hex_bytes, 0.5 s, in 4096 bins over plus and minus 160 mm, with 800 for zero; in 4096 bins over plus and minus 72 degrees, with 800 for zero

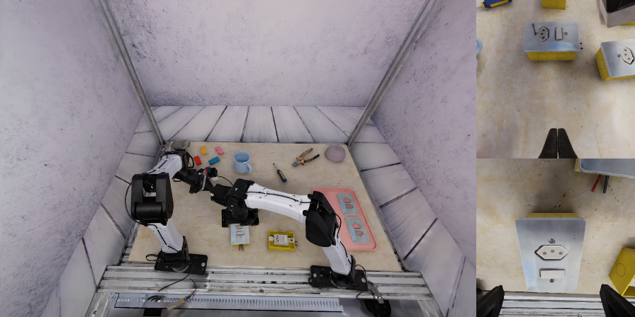R 4 789 331, 1 100 -1, 100 -1 7, 89. L -121 766 485, 71 70 -4, -5 0 -100, 0. Camera 890, 0 76 65, 100 0 0

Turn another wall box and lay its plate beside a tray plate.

7EC7E19FC80A80A7F500C800800800800800800FFF
